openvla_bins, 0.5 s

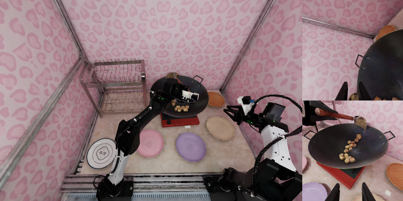R 431 49 710, -61 -35 71, 77 -49 42, 30. L 237 -72 779, 82 -29 49, 3 88 48, 18. Camera 871, -3 -66 -75

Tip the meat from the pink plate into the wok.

128 128 128 128 128 128 84 128 132 133 107 130 122 0
